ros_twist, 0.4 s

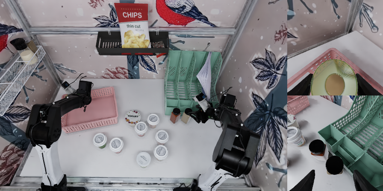R 396 -343 138, 58 56 -60, 69 -72 -1, 65. L 503 378 113, 47 73 -49, 84 -54 0, 72. Camera -110 -65 877, 64 0 -77, 1 -100 0

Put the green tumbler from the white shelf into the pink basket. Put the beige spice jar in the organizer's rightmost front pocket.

right_twist: {linear: {x: 0.000, y: -0.001, z: -0.001}, angular: {x: 0.00, y: 0.00, z: 0.00}}
right_gripper: {position: 0.065}
left_twist: {linear: {x: 0.001, y: 0.000, z: 0.000}, angular: {x: 0.01, y: 0.00, z: 0.00}}
left_gripper: {position: 0.068}
